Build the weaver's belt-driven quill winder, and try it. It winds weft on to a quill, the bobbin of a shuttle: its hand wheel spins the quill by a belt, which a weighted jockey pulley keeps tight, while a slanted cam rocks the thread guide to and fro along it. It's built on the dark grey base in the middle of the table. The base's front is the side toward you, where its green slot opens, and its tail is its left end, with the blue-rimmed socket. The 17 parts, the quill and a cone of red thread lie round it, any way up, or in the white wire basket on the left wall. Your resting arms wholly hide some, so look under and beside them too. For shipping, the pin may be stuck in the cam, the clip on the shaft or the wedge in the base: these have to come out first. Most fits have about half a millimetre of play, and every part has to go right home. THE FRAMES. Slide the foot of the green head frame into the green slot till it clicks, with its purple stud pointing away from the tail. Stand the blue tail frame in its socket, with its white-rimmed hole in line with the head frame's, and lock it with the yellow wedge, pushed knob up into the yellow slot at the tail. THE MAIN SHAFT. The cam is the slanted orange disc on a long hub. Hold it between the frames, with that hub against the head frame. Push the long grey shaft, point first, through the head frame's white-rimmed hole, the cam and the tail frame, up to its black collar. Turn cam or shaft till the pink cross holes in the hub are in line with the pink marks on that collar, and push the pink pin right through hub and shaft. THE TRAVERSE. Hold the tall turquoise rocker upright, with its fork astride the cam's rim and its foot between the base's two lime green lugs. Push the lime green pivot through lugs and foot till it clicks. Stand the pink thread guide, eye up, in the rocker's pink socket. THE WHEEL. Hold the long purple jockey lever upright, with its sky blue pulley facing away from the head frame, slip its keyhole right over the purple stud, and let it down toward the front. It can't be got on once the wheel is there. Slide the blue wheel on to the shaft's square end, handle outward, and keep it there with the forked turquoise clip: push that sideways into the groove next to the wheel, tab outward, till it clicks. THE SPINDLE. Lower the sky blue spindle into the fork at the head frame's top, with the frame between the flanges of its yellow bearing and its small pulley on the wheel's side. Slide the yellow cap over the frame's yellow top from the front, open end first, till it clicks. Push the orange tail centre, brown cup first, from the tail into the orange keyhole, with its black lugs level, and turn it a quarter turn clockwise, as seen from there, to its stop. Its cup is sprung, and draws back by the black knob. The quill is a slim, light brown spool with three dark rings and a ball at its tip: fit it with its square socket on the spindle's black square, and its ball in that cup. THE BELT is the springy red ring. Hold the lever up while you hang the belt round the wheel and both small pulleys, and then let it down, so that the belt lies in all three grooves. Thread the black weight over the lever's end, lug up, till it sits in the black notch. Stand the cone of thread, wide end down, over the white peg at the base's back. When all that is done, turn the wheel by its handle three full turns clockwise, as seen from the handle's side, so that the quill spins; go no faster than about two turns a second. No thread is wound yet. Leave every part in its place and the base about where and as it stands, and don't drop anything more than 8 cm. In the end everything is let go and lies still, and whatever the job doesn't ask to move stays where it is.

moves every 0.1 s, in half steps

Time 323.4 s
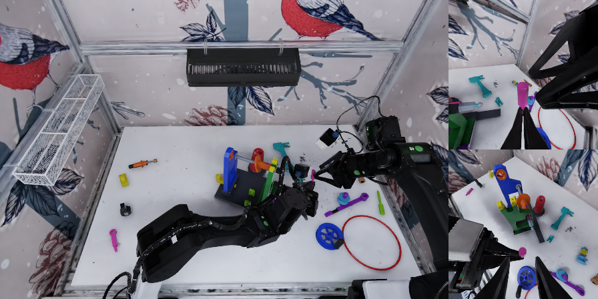C550 R567648357441572536562512577039 L566662355564519575577473442003

L497514510504494495497
L499514506
L501516504
L501516504
L502518503
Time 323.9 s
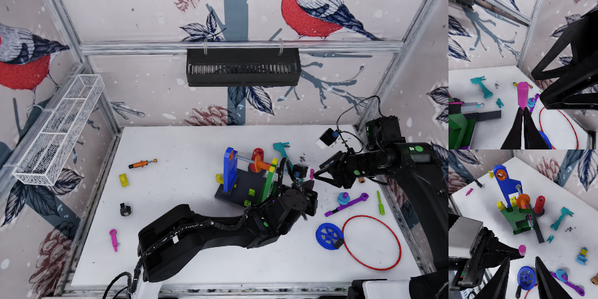C550 R567648357441572536562512577039 L566662355562517576577472443004

L501514502
L501504502
hold
L500494500
hold
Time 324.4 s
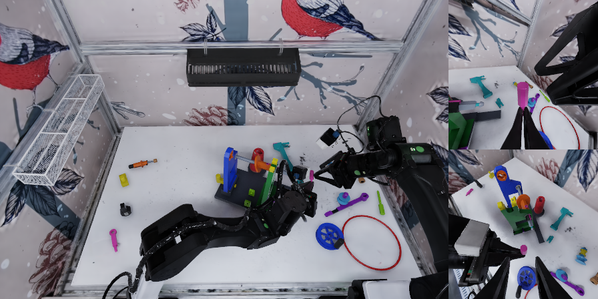C550 R567647356441572537562512577039 L566663356562516576577472443004

hold
hold
R495510506
R489518511
R485524514
R488524517
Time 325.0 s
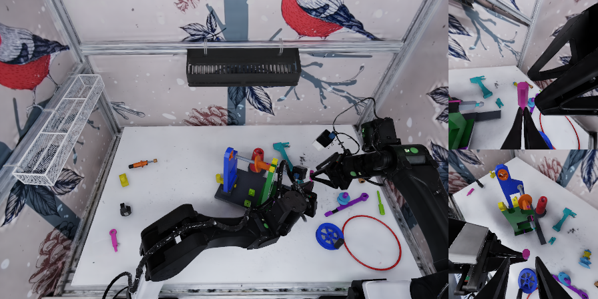C550 R564650357440572536561513578039 L566663356562516576577472443004

R492520519
R496516518
R497518515
R495520516
R494522515
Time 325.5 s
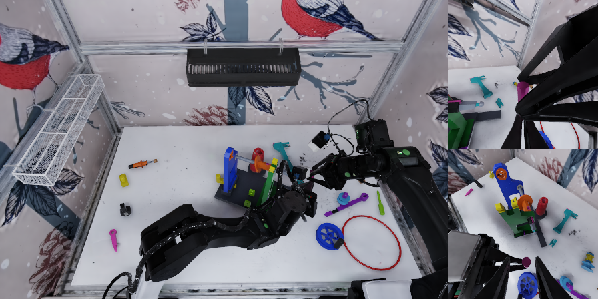C550 R562652358440571536561512578039 L566663356562516576577472443004

R495518516
R498516514499504496469
R503512513499504496469
R503512510499502496484
R497512500
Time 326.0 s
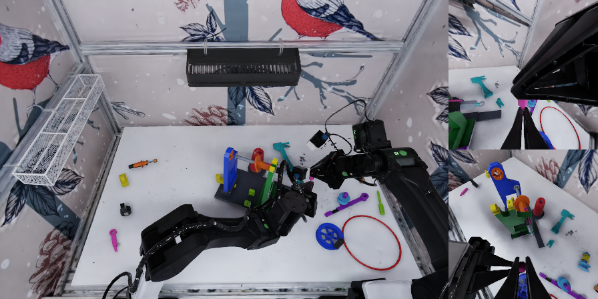C550 R562653360442572539563509577011 L566664356562516577578472444004

R498512501
R498512501
R498512501
R498510501
R497508500
R499506498 L501494502
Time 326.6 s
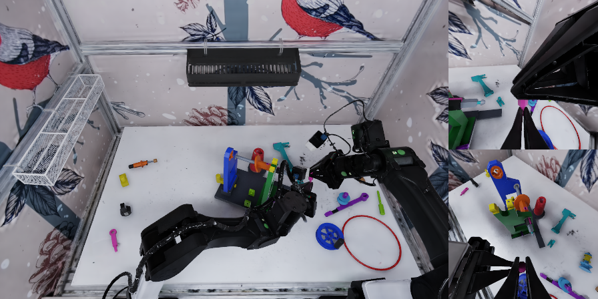C550 R562653360442572538563510577011 L566664356562518577578471444003

R499504498 L503494500
L503492500
L502492499
L503492500
L503492500
L503492500
L503492500
L503492500
L502492499
L502492499
L503494500502502499520
L503492500502502499520
L502494499500502497515
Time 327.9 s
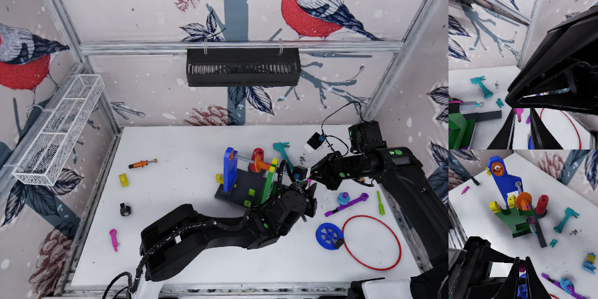C550 R561655360442573536562512578011 L566664356562516576577473443022

R505494504
R506492505
R505492504
R505492504
R504492505
R502492503
R502492503
R502492503
R502492503
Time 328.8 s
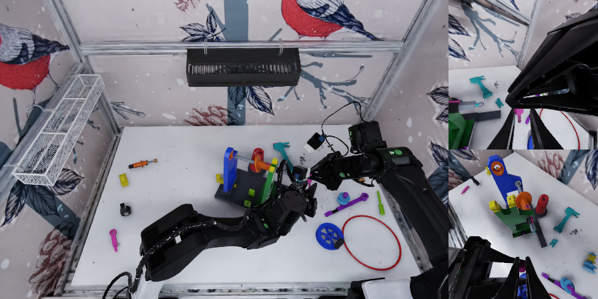C550 R561655360442573535562512577011 L566664356563516576577472443022

R501492502
R500492503
R500492503
R500492503
R500492503
R500494503
R500496500
hold
L487498487
L478496474
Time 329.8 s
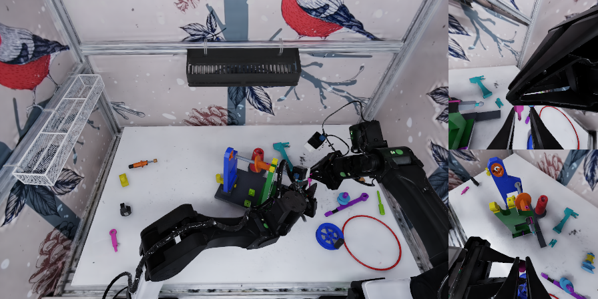C550 R562654360442573536562511577011 L566664355563517576577472442022

L464494460
L459490450
L461490452
L462492461
L474498479
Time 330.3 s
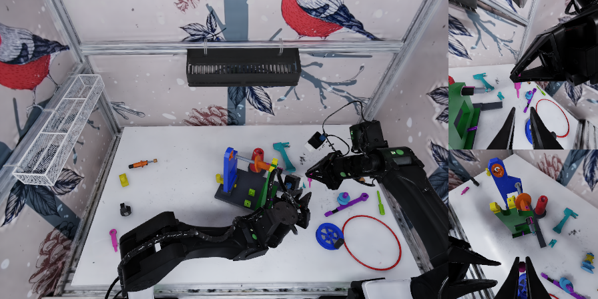C550 R562654360442573536562511577011 L559661346565517574576472441022

L484502492
L491506502
L494508502
L493508500
L494508499
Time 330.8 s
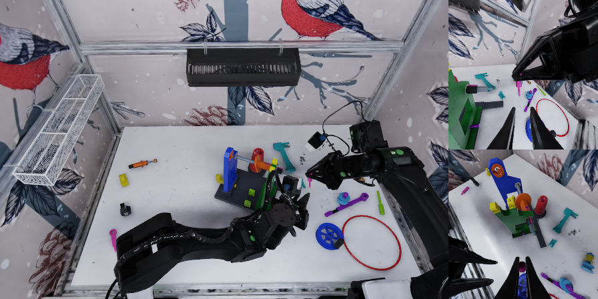C550 R562654360442573536562511577011 L558661345564517575576472442022

L496506501
hold
hold
hold
hold
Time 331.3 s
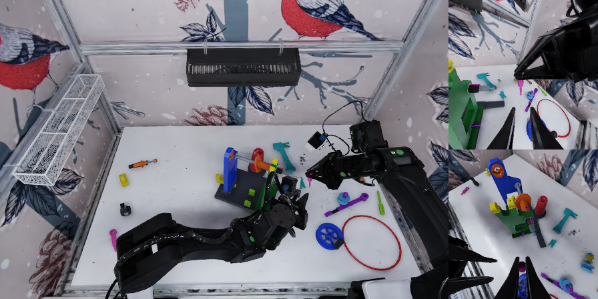C550 R562654360442573537562511577011 L558661345563516576577472443022

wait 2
R488492517499498506500 L492498506496498505500
R476482534501496512500 L484494512495498509500
R451468568501490522500 L466486518488496517500
R432464592499486531500 L455474520484494522500
R409474608493480540500 L430462524478492530500
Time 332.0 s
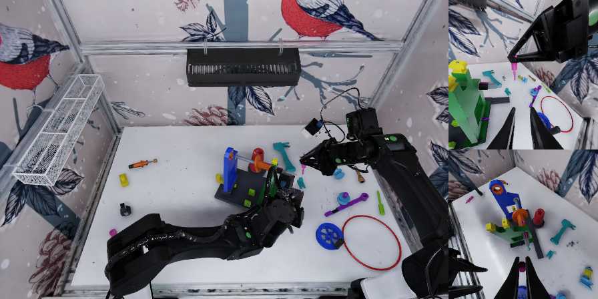C550 R556649371434566536558514580011 L553659347559524577580475446022

R393484610491474547500 L415460520473492534500
R391506591487472545500 L390480511466494541500
R398524574482474542500 L372502505458494547500
R419534542483480533500 L370544509452498552500
R437536520484484525500 L371572513446500551500
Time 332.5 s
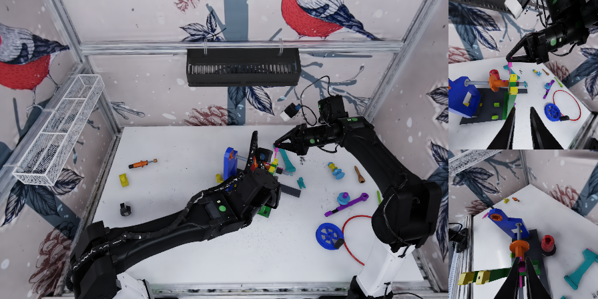C550 R540653388417551522542531585011 L531651352547547575588482456022

R460532503491490517500 L402612527447506543500
R471536495491492512500 L431634535450510533500
R478538491489496506500 L468630537460516520500
R482530493490496503500 L491632537465520514500
R484520495492496503500 L501614527473520508500
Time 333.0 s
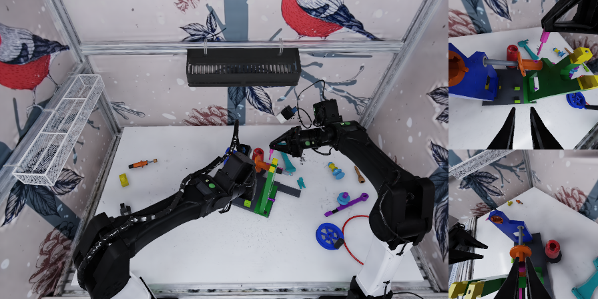C550 R537655388414547520538533586011 L518671361538570560591485460022

R485520494491496502500 L507582525483518501500
R487520493491498502500 L511544514492514499500
R487522493490498503500 L512522509496510498500
R490520493491498502500 L511514504497508500500
R493516498493498500500 L507516502496506501500
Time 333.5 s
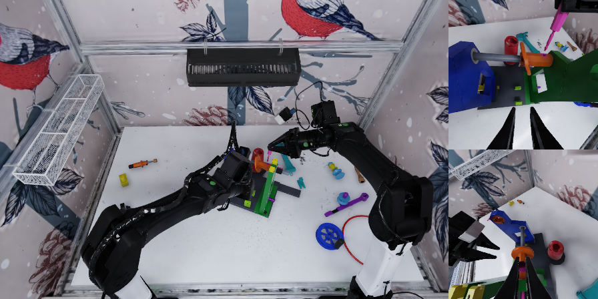C550 R536657387413547518537535586011 L518676364541572557589483458022

R497512500 L504518502494506502500
R498508501 L503520500495506504500
L501518502497504502500
L501510502
hold
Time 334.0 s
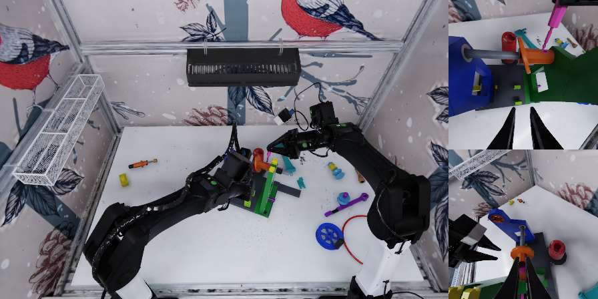C550 R535658388413547517537536586011 L519679364542573554588483456022

hold
hold
R506500501
R511502501499500498500
R511500501
R510498503
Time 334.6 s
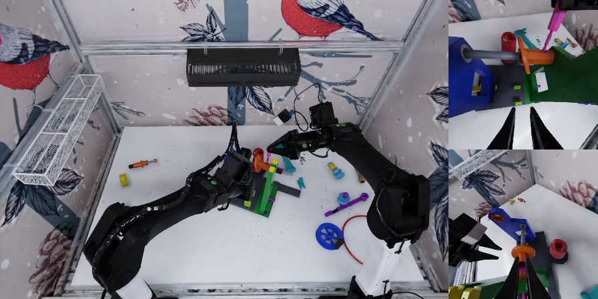C550 R535659387413547516536538585011 L519679364542573554588483455022

R511496504
R509496505
R509496505
R509494505
R506494505
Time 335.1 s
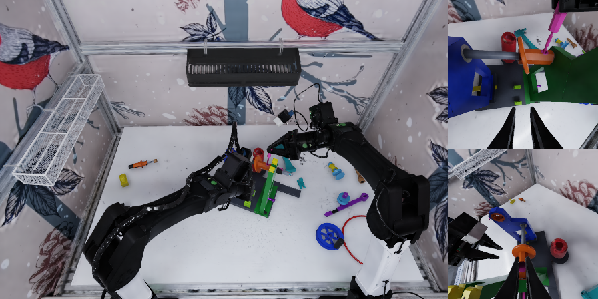C550 R536659387413548515536538585011 L519679364542573554588483455022

R506496505
R505498504
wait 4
R496500498
R494500495503500498500
R495500494508500497500
R498500494509502495500
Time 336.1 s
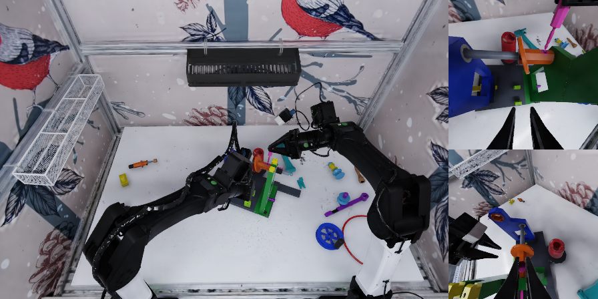C550 R536658387413547516536537586011 L519679364542573554588483455022

R497500492511502494500
R497494492515502493500
R495488491518502494500
R497482490521502494500
R497478490522502493500
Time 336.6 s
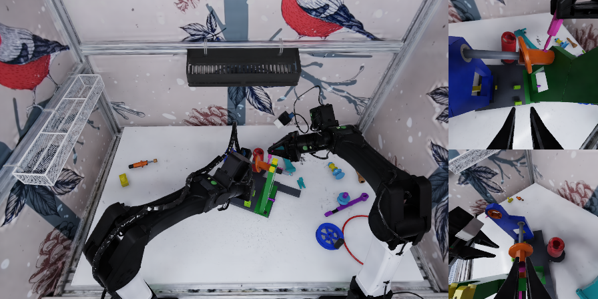C550 R536660387415549518537533587011 L519679364542573554588483455022

R497478490522502493500
R495482491521502491500
R495484491520502493500
R497484492516502495500
R498484494514502495500
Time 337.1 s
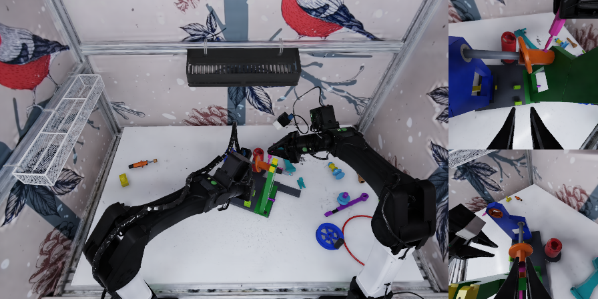C550 R536660386416550521538527588011 L519679364542573554588483455022

R498484494512502496500
R498484494510502497500
R498484494509502498500
R499490498507502500500
hold
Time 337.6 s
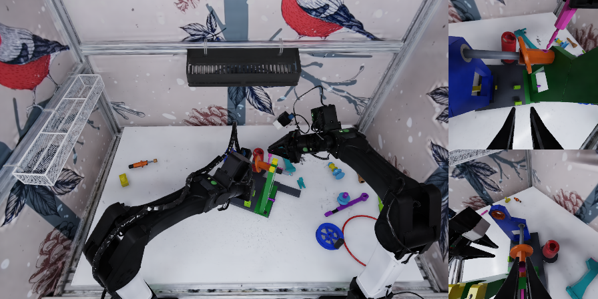C550 R536657385417550525539521590011 L519679364542573554588483455022

R500504500
R500504500
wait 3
R502502503494500502500
R506504505490500503500
R505504506488500504500
R506504508485500507500
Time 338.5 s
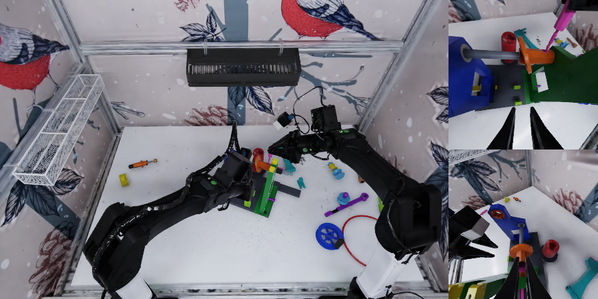C550 R536657385417550525539521589011 L519679364542573554588483455022

R505504509483500508500
R506508511480500507500
R506510511479500509500
R506508511479498509500
R506508508479498509500
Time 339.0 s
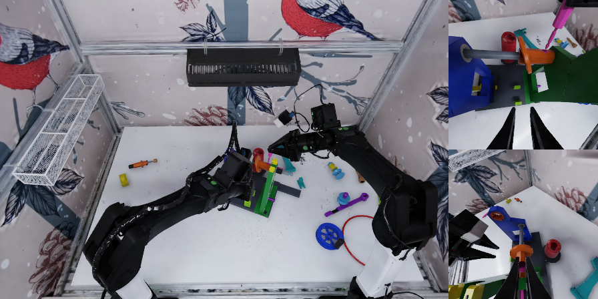C550 R536657386416549522539528588011 L519679364542573554588483455022

R506508508479498509500
R506508508479498509500
R506508508479498509500
R506508508479498509500
R505508506479498509500
